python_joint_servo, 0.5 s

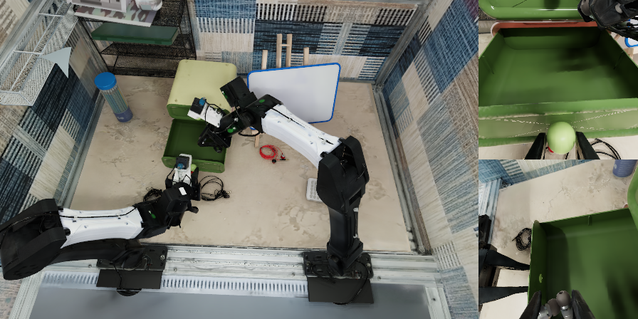R joints 41 114 100 -39 -38 -23, 310 108 195, -7 77 -63, 97 -11 -24, 27. L joints -57 62 11 24 -45 -19, 246 145 112, 93 -15 -35, -15 -99 0, 24. Camera -144 -7 907, 48 1 -88, 3 -100 1
right.servo_j([0.721, 1.994, 1.753, -0.679, -0.659, -0.396])
right.gripper.move(0.027)
left.servo_j([-0.999, 1.074, 0.191, 0.414, -0.785, -0.336])
left.gripper.move(0.024)

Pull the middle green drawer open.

right.servo_j([0.733, 2.001, 1.763, -0.648, -0.709, -0.367])
right.gripper.move(0.024)
left.servo_j([-1.017, 1.037, 0.172, 0.381, -0.849, -0.370])
left.gripper.move(0.040)
